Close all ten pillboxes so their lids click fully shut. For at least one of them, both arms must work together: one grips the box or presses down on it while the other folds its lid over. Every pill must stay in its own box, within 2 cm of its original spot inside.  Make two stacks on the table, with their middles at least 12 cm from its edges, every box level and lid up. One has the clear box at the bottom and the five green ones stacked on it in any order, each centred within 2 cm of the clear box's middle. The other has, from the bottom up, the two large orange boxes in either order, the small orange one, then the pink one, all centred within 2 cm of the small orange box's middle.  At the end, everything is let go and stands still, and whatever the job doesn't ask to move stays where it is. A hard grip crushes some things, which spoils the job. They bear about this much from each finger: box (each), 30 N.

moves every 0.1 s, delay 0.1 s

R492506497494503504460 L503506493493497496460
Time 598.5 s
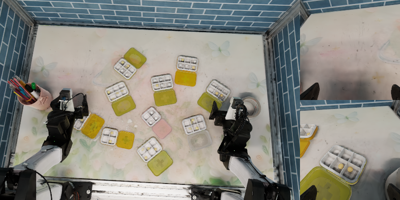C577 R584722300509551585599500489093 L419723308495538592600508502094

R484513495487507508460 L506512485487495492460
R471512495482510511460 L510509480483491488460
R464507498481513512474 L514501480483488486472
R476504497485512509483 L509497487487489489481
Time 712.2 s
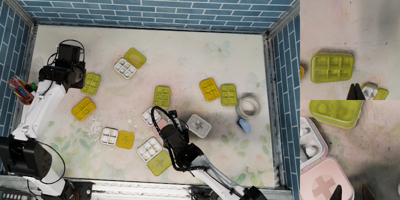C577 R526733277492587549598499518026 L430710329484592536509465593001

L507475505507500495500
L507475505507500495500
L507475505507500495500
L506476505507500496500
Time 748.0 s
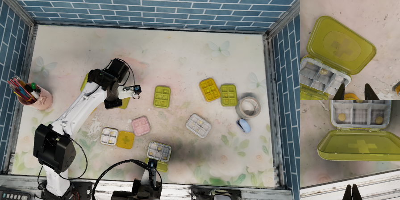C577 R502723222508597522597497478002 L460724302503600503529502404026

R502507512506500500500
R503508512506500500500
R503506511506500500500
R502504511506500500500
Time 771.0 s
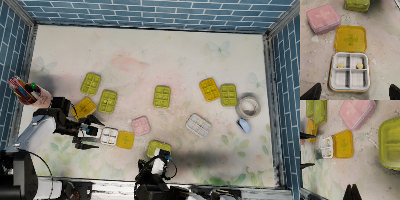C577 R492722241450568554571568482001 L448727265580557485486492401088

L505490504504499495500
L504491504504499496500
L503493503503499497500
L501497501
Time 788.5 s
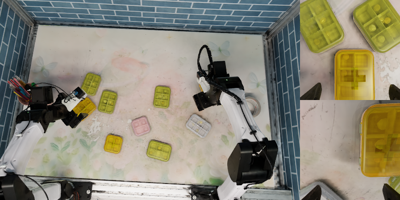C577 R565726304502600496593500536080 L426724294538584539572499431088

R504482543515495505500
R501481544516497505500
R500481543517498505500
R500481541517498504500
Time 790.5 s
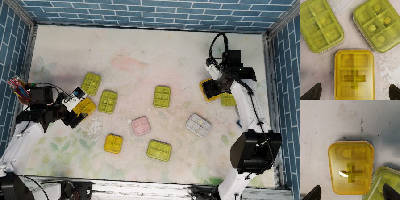C577 R571724318496600507593501537080 L426724294538584539572499431088

R500495501
R500496500
R500496500
R500496500
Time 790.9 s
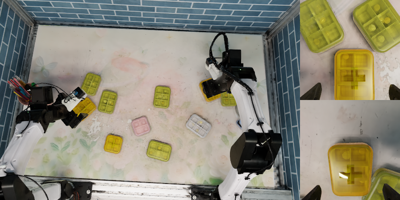C577 R571724319496600508593501537080 L426724294538584539572499431088

R500498499
R500499499
hold
hold
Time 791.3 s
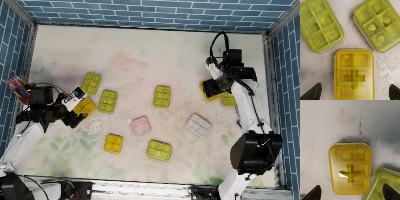C577 R571723319496600509593500537080 L426724294538584539572499431088

hold
R499509500 L500494512501492499500
R498518502 L499489524502484500500
R498525501 L501484538506479499500
R498532500 L502480552510477500500
R498531499 L501483550510480500500
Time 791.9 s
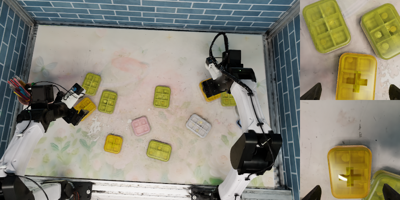C577 R571725319496599510593500537080 L426721298535583543580498440088

R499531500 L502490552510479499500
R499533499 L502495554511478498500
R499532498 L502497546510482498500
R499532496496500500500 L503498548511483497500
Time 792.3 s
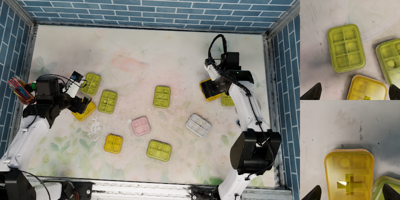C577 R571728320496599512593499538080 L429719309528579554590499456088

R499533496496500500500 L504499550512483496500
R499532495495500500496 L506505543509486497500
R499529495495500500500 L507511533506490499500
R499526495495500500487 L504506524505494500500
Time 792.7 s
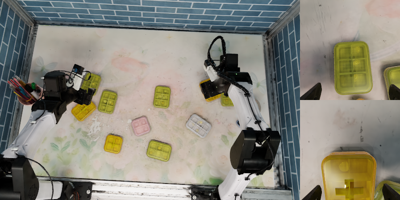C577 R571730321497599513593498538078 L431723318523576561595496468088

R499525494495500500489 L501500520505496501500
R499525493494500500494 L499496518505497502500
R500525493494500500500 L499496517505498502500
R500524493494500500500 L499497516505498503500
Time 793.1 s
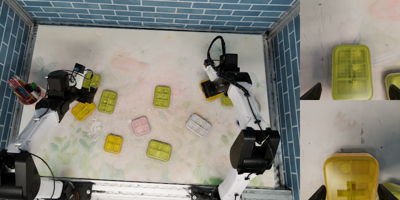C577 R570730321496599514593499538067 L432724319523575562595496470088

R500524493495500500500 L499497515504498503500
R500523494495500500500 L499498512504499502500
R500523494495500500500 L499498508
R500523493495500499500 L499499504
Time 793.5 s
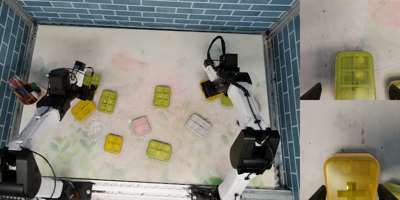C577 R570730321496599514593499538067 L432723323521574565596498471088

R500523493495500499500
R500512487491501500500
R500501480488501500500
R498487481489503500500
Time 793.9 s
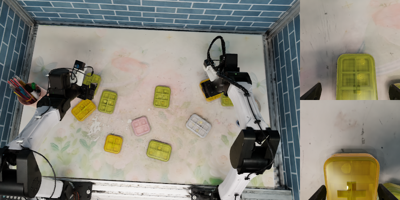C577 R570730321496599513593499538067 L432723323520573565596499472088

R497472484491505500500
R497469487494505500500
R487465496499507500500
R479466498502510500500
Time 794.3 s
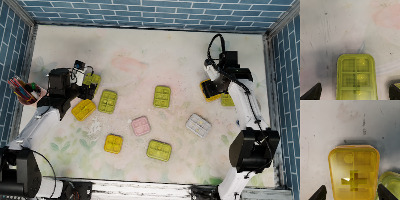C577 R570726318497600506594501534067 L432723323520573565596499472088

R466468497503512500500
R459469497505513500500
R460468497506514500500
R461469495506514500500
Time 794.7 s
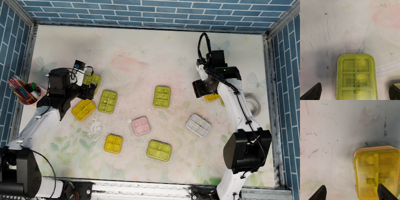C577 R559725317498600504596501527067 L432723323520573565596499472088

R462472493505514500500
R461475491505513500500
R472477492504511500500
R473477492504511500500
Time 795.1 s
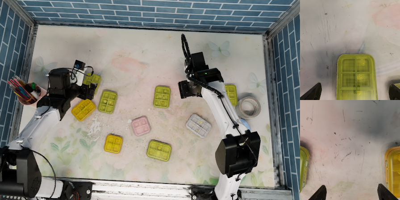C577 R543723314499600506598500518067 L432723323520573565596499472088

R472477491504511500500
R466477490503511500500
R471477492503509501500
R470478494503509501500
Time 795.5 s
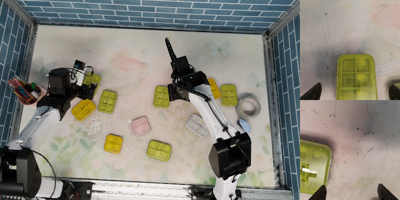C577 R534723310501600506599499512067 L432723323520573565596499472088

R470481494503510500500
R465484493502511499500
R472489494501509499500
R471493492500509499500
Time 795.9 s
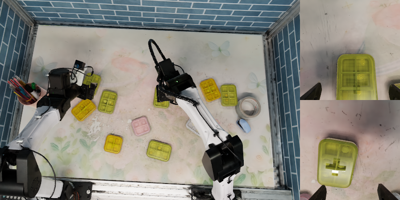C577 R522719308500600508600499506067 L432723323520573565596499472088

R472494492500510498500
R466492494501510498500
R472491494501508499500
R472495493501507499500
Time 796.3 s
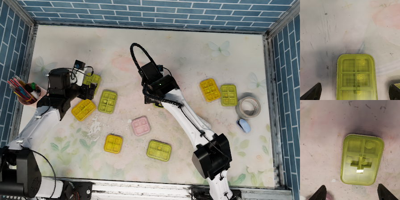C577 R510720306501600508600499501067 L432723323520573565596499472088

R476497495501508499500
R475498498502507499500
R476499497502506499500
R484496497502505499500
